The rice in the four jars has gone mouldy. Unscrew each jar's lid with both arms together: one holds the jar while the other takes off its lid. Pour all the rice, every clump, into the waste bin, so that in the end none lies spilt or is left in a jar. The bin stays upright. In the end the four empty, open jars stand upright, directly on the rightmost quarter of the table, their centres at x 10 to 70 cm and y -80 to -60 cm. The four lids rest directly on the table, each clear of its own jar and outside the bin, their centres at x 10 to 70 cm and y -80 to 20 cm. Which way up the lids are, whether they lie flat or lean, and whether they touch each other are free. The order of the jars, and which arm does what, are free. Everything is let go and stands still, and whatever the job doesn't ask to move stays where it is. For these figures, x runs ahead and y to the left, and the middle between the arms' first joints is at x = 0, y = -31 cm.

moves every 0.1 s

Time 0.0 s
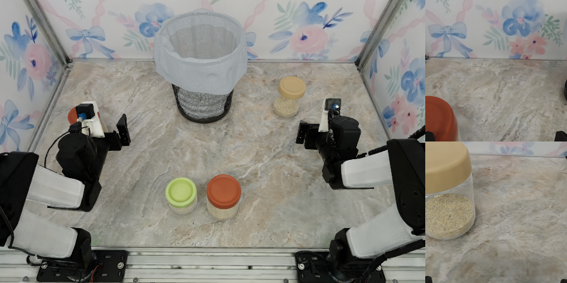C556 R578664381511541590599495490094 L425647372498512599600500502094

R500492504505503499500
R500485509510506499500
R488480514516509499500
R478476518521511500500
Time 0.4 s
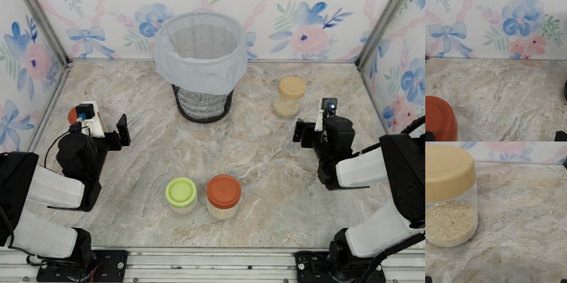C556 R575663383514536592599493488094 L425647372498512599600500502094

R468478521523511502500
R467476523524512504500
R474479522519510505500
R480484517514507505500
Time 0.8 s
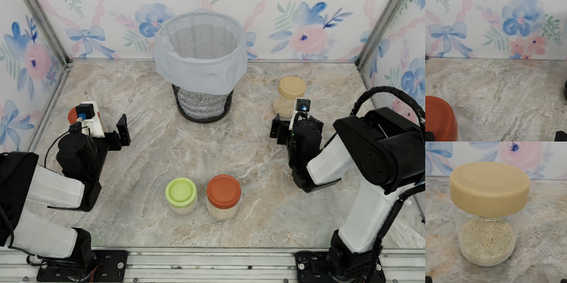C556 R560663389516524596599495485094 L425647372498512599600500502094

R493486510510506504500
R501490506507505503500
R504492503505504502500
R502492503504503502500
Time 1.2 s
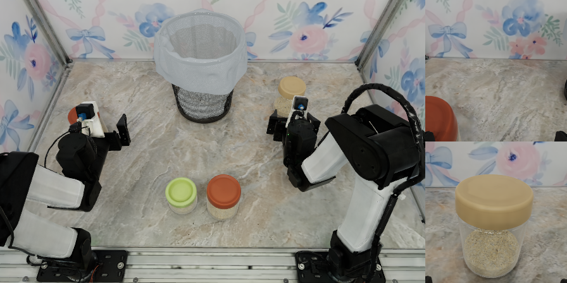C556 R560661390518520596598496482094 L425647372498512599600500502094

R502493503503503502500
R502494503503502502500
R501495502503502502500
R500496502
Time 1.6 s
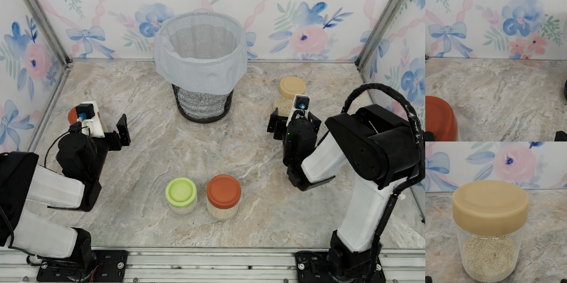C556 R560660391520518596598498480094 L425647372498512599600500502094

hold
hold
hold
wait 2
R499501506501499500500
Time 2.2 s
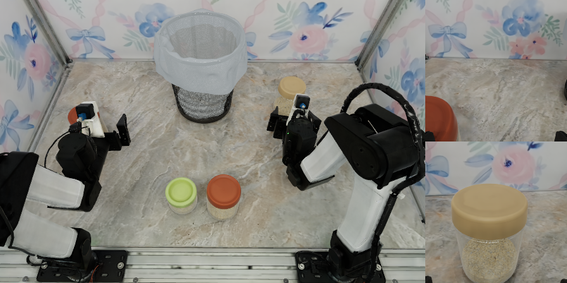C556 R560660391520517596598499479094 L425647372498512599600500502094

R499500513503499500500
R500506525505498499500
R499511533505498498500
R501514534503498498500
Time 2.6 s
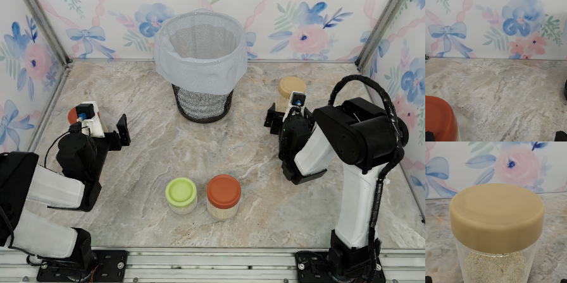C556 R559662397520515597598501479094 L425647372498512599600500502094

R501512529501498498500
R502504525500497498500
R504502524499497498500
R506501522499498497500
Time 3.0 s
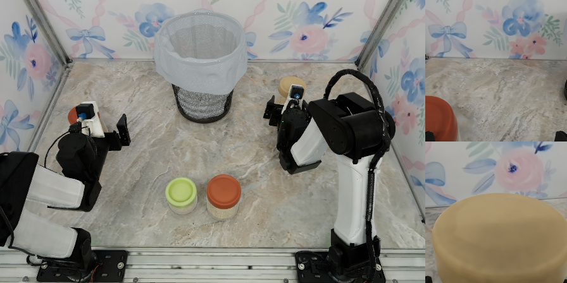C556 R560663408521511597598503479094 L425647372498512599600500502094

R506504519498499497500
R504508511497499497500
R502510504496498497500
R501510501495498496500
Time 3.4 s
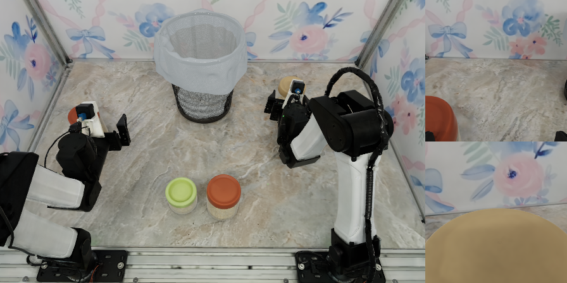C556 R561663411521510597598503478094 L425647372498512599600500502094

R502509500496498496500
R502509500496498497500
R502508500496499497500
R502508500496499497473
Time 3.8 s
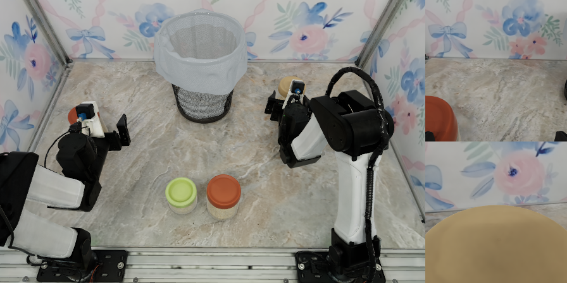C556 R562664412521511597598501479089 L425647372498512599600500502094

R500506499497499498473
R500503500498499499483
R500504499498499499483
R500503499498500499483
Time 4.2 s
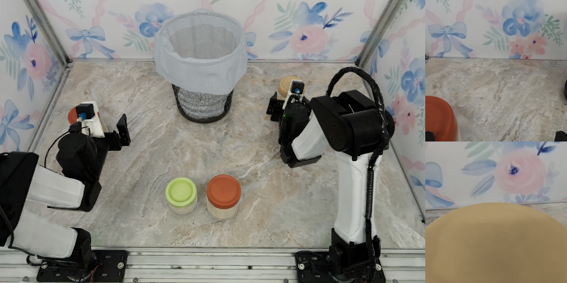C556 R562664412520512597598501480084 L425647372498512599600500502094

R500503499 L500505499496500500500
R500503499 L501510499492500500500
R500500499497500498490 L504508499488502499500
R500497499496500498490 L506505499485504497500
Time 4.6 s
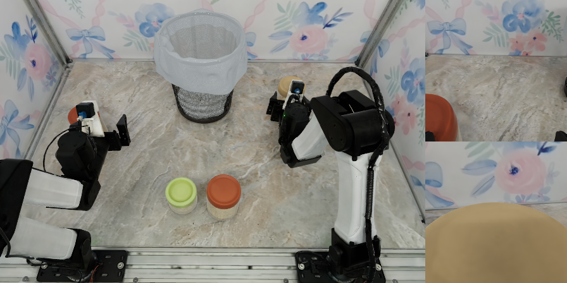C556 R562664412520512597598500480084 L425648372499516599600500501094

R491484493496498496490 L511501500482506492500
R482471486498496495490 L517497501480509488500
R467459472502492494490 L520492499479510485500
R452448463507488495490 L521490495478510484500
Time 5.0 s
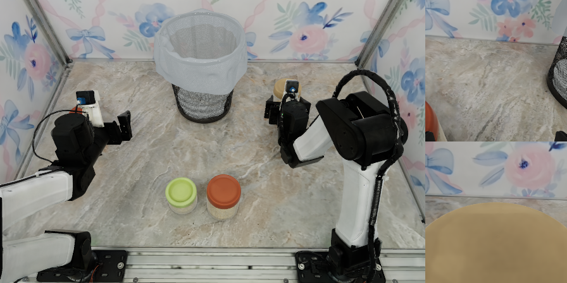C556 R556663406514519597599491487084 L430645373508532594599489495094

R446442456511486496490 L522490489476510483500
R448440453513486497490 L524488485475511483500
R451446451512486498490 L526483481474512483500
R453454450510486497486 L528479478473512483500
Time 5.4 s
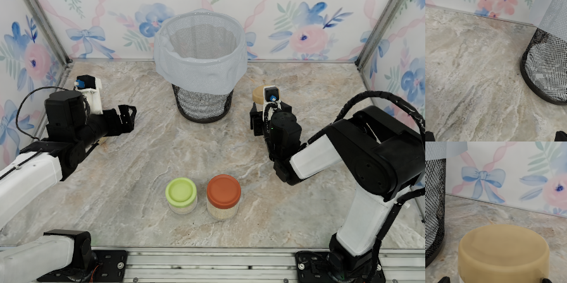C556 R536651389495514599599484507067 L437641371523550583595472490094

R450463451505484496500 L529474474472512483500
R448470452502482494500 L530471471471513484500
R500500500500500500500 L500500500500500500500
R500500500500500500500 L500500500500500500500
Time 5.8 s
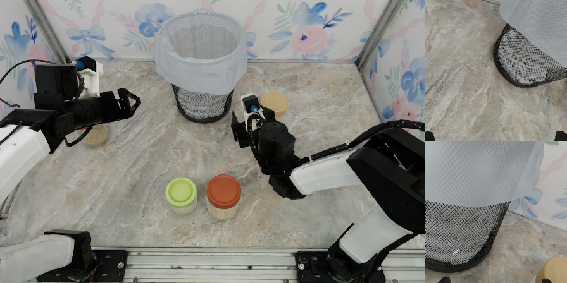C556 R523646379481515597595478522067 L442636368535560572591460490094

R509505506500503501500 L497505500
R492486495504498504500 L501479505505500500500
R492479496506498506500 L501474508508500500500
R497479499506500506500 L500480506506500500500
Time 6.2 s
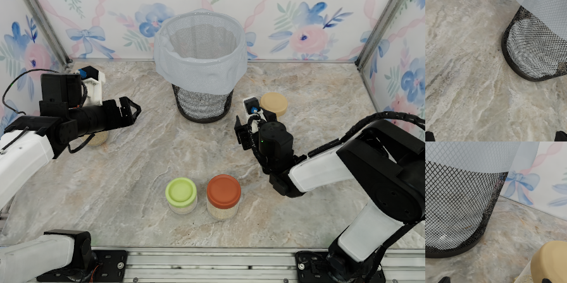C556 R524651379482519597594476522067 L441639367533563570592461491094

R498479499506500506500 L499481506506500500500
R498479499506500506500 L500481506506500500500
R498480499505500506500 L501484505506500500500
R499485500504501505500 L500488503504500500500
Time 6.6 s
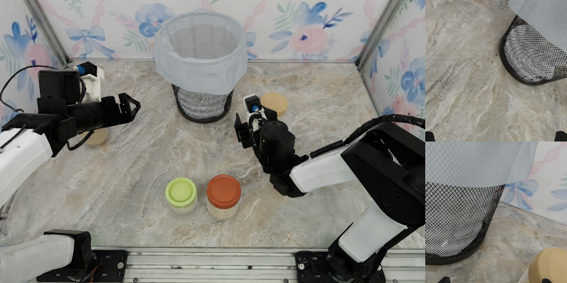C556 R524647379481516597595477522067 L441636368533561572592461490094

R500491500503501504500 L499492502503500500500
R500496501501501503500 L499493502503500500500
R501499501 L501495501
L501497501
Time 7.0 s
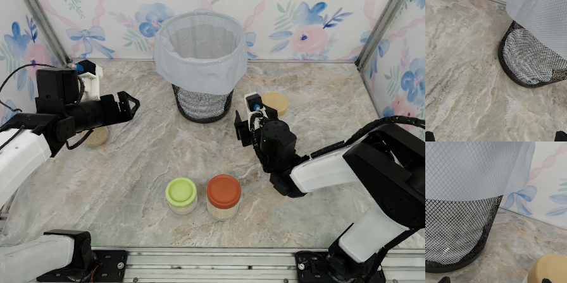C556 R524645379481513597596480521067 L441635369533559573592461490094

hold
hold
hold
hold
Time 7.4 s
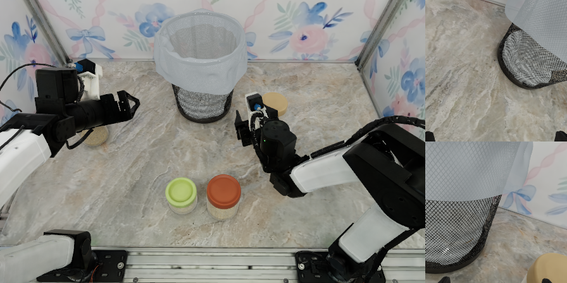C556 R524645379482513597596480521067 L441634369533559574592461489094

hold
R508497497502505503500
R515493493504510506500
R527497486505516514526
R537502480506521520526
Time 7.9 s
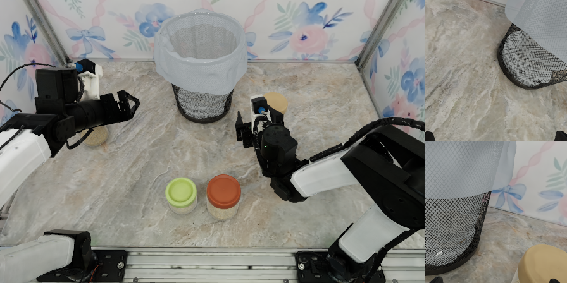C556 R528645377490510599598486512085 L441634369533559574592461489094

R542515480504523522515
R542525482502523521500
R531530486498517513500
R521527489497511506500
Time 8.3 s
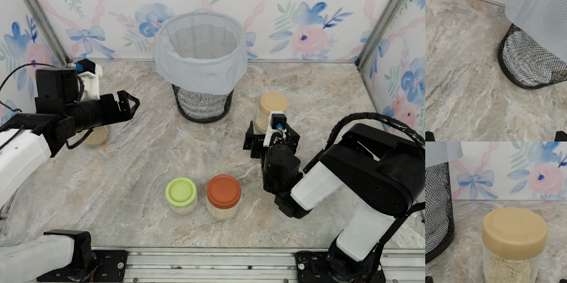C556 R538652372506510599600501494092 L441634369533559574592461489094

R511514493498505503500
R506509496499503501500
R504506497
R502506498
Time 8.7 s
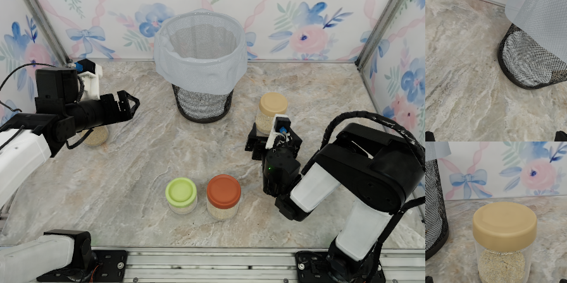C556 R541653371511510599599505489092 L441634369533559574592461489094

R502507498
R502508498498500498500
R501507498498500498500
R501505499
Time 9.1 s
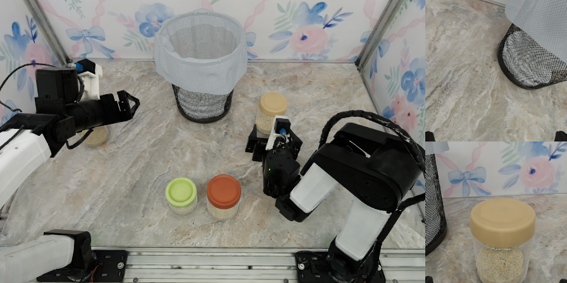C556 R541655370511511599599504488092 L441634369533559574592461489094

R500502500
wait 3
R500505504498499499500
R499509509497498499500
R503517521495500498500
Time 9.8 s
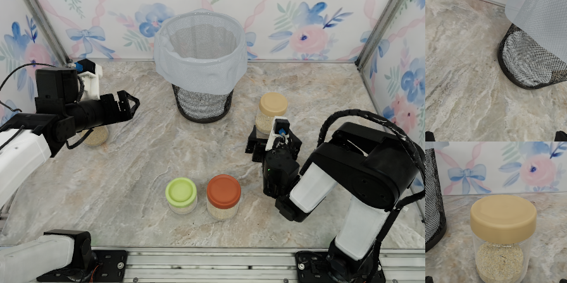C556 R541656371511512599599503489092 L441634369533559574592461489094

R505523532494502498500
R504523537495505497500
R501522536496505497500
R498513532499502498500
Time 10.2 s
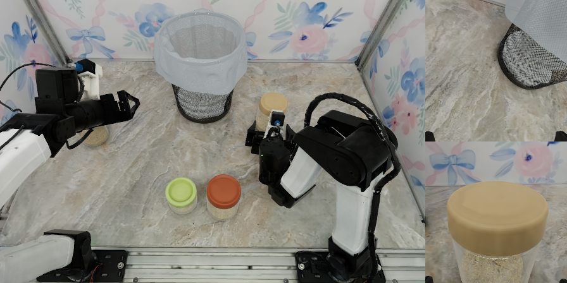C556 R543664382518516597598499482092 L441634369533559574592461489094

R499506529
R500500526502499499500
R500498525503498498500
R501500522503498498500
